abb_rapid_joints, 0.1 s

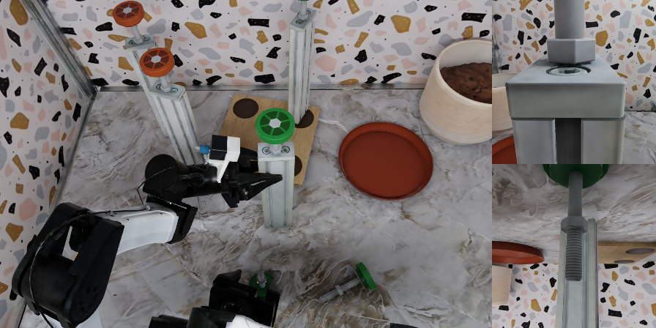R joints 81 117 97 -76 48 -82, 179 41 151, 73 -20 -65, 25 97 -2, 56. L joints -22 111 52 79 63 -17, 352 9 247, 8 -98 16, -100 -8 -1, 31. Camera 0 -10 853, 51 10 -85, 6 -100 -8
T_ROB_R: MoveAbsJ [81.2,117.2,97.0,-76.4,48.1,-81.9], vmax, fine, tool0;
T_ROB_R: g_MoveTo 56.2;
T_ROB_L: MoveAbsJ [-21.9,111.3,52.1,79.1,63.3,-17.1], vmax, fine, tool0;
T_ROB_L: g_MoveTo 30.5;

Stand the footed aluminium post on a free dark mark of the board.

T_ROB_R: MoveAbsJ [81.1,117.0,96.4,-75.6,47.7,-82.1], vmax, fine, tool0;
T_ROB_R: g_MoveTo 55.3;
T_ROB_L: MoveAbsJ [-21.7,111.2,52.5,78.9,63.7,-17.1], vmax, fine, tool0;
T_ROB_L: g_MoveTo 0.0;
